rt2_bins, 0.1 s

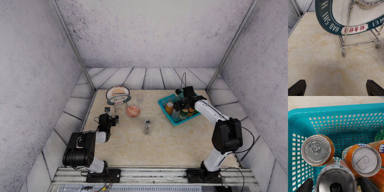R 440 -203 149, 50 19 -85, 35 -94 0, 66. L 384 325 81, 87 9 -48, 8 -100 -6, 88. Camera -125 53 898, 66 1 -75, 0 -100 -1

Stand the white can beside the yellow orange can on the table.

0 128 128 126 128 128 128 64 128 128 128 128 128 128 0
